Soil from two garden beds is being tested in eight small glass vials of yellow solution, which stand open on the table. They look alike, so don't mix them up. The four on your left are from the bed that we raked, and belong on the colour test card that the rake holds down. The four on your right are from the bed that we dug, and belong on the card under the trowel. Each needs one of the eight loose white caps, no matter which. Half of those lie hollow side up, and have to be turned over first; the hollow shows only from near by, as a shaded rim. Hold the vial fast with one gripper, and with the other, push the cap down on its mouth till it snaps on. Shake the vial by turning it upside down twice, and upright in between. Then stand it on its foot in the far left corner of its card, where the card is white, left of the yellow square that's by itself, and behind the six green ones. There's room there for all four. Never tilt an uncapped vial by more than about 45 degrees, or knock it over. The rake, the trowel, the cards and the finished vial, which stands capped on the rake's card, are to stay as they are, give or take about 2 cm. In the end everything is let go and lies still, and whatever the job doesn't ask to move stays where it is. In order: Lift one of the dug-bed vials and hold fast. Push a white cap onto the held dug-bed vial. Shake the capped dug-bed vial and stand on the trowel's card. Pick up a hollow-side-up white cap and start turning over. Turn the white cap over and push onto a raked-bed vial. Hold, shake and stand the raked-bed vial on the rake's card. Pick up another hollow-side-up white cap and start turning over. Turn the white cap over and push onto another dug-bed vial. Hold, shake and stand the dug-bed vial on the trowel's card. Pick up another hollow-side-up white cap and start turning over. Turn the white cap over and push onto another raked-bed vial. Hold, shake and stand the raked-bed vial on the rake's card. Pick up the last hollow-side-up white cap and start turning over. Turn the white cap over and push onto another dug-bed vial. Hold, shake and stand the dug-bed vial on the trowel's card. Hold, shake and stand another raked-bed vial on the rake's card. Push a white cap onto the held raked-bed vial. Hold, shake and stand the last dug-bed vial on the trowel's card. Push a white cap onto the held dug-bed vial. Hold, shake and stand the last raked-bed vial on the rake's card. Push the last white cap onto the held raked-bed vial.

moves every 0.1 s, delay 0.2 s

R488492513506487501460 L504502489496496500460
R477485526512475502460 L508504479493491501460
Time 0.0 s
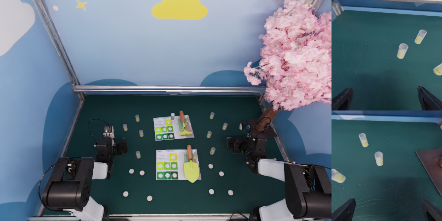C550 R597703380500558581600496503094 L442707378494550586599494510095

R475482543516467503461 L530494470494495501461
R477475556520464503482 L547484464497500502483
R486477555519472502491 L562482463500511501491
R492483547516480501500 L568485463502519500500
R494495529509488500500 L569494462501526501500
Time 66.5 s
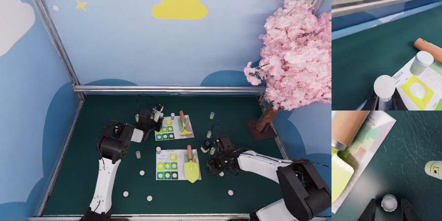C550 R561720350482595526580499560036 L502718422550544575584498446019

L502497500
L501497501
L500497501
L499497501
L499497501
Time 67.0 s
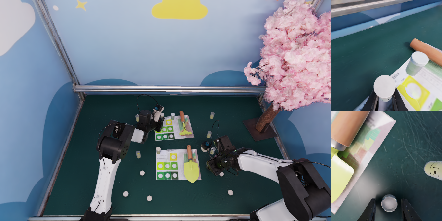C550 R561720350482595526580499560036 L504718421552543574582497444019

L499497502
L499497501
L499498501
L499498501
L499498501
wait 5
R501500500500500500472
R501500500500500500472
R501500500500500500484
R501500500500500500489
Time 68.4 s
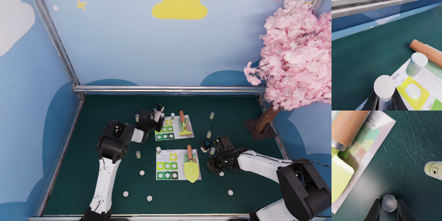C550 R561720350482595526580499560023 L504717422552542574582497443019

R501500500500500500489
R501500500500500500489
hold
hold
R501491493497500500490 L500499501500500500518
R502481487494499499490 L500499501500500500518
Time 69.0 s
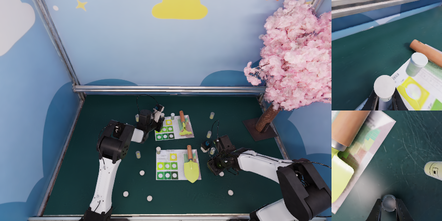C550 R561720350482595526580498560021 L504717422552542574582497443019

R484450504508497512490 L499499499500500500515
R465423523524495525490 L499498498
R450401534541493538490 L495496493
R441391540551491546490 L492494487
R443391530555489549490 L488491480
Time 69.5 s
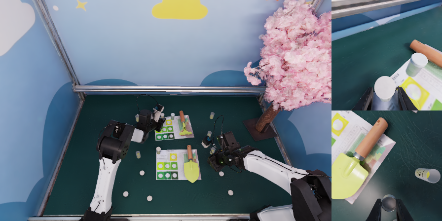C550 R557706353471588537579500562021 L504717422552542574582497443036

R447390521556488550490 L486484477499500500500
R453392512556489549490 L490474478497501497500
R458389506556489550490 L494469479493502494500
R458413508547490544490 L504458466478504478500
R456436510539491538490 L510453451464506463500
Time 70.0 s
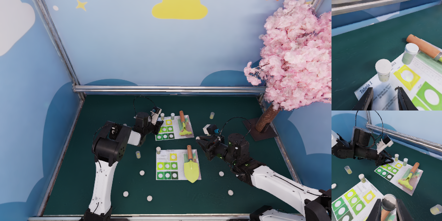C550 R540675363434531569572499569021 L500714415552544573583495444036

R457463514526493527490 L510449445457507454500
R460481517514495516490 L510449446455508450500
R472469514512497512490 L510453448455509451500
R483460510512499510490 L510456449455510451500
R492468505509500508490 L509452449457510451500
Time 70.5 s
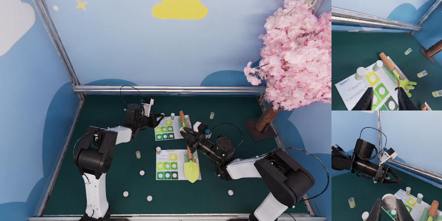C550 R523670370424497565565500576021 L501690405573535559566444451036

R497484501504501505490 L507444452460509451500
R500494499501501503490 L506440454464508451500
R500496499 L505437457466507452500
R500496499 L511447459470505457500
R500496499 L518456460473504463500
